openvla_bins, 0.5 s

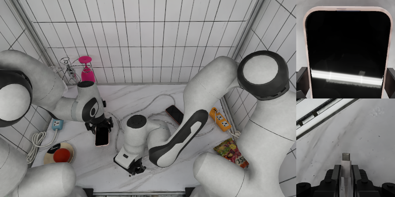R -74 342 791, -11 80 59, -84 -39 38, 11. L -256 183 931, 3 75 66, 99 -12 9, 72. Camera 892, -1 -63 -78

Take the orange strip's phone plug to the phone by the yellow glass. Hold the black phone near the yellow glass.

130 124 130 127 138 137 1 130 126 128 128 124 123 96
